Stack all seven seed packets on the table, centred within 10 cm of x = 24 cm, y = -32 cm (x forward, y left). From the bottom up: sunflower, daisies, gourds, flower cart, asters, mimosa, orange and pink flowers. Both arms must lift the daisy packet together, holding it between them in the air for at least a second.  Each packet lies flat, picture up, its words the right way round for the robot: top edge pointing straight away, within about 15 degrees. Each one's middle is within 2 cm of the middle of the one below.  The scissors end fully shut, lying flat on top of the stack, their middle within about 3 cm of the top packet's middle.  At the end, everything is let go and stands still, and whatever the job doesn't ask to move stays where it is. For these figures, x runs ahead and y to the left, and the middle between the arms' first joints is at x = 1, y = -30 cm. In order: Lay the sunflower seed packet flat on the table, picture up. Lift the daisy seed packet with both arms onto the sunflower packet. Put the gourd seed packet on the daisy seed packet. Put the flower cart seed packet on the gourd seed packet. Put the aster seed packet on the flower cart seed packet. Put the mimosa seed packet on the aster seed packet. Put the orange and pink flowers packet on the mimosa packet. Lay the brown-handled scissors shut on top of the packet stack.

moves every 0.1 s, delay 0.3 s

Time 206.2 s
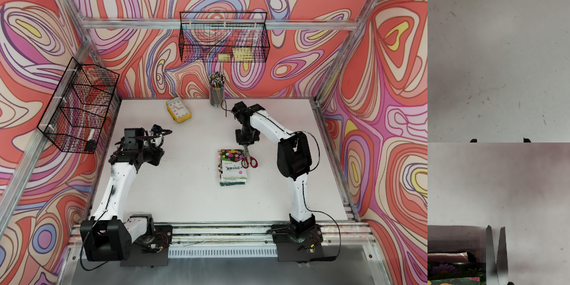C557 R539733397504600507600495506014 L445709375525578557591500459029

R481472502512504506490
R483473503512504506490
R483474502512503506490
R481474501512502506490
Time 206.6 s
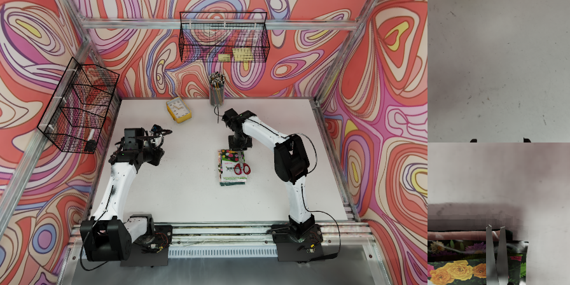C557 R532735390505600508600494504014 L445709375525578557591500459029

R482472504512502507490
R484471507512502507490
R485471507511502507490
R485472506511502506490
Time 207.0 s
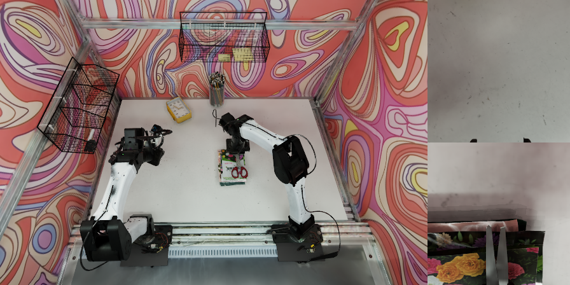C557 R529737387506599509600494502014 L445709375525578557591500459029

R484473505510501506490
R486473505510501506490
R488473506509501506490
R489473507509501507490
